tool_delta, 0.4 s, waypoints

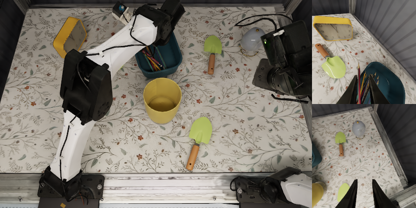R 301 499 276, 25 82 51, 93 -7 -35, 33. L -91 593 503, -55 60 58, 57 -23 79, 27. Camera 726, -1 93 37, 100 1 0

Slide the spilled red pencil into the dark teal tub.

R508551506487497505501 L495491504505501504499
